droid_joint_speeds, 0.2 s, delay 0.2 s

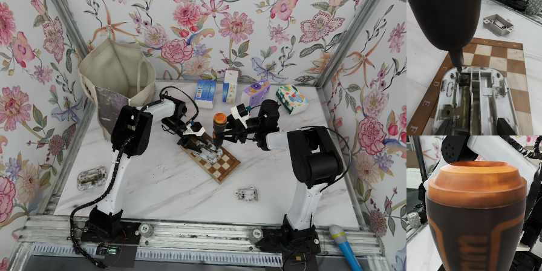R joints 14 110 53 57 -89 0, 317 -49 189, -23 97 0, 97 23 0, 39. L joints -22 142 108 -73 64 109, 335 9 48, -45 -78 -42, -87 50 0, 43. Camera -150 -14 859, 55 2 -83, 4 -100 0

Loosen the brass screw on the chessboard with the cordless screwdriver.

[-0.01, 0.01, -0.01, 0.09, -0.01, 0.06, 1.00, 0.00, 0.00, 0.00, 0.00, 0.00, 0.00, 0.67]
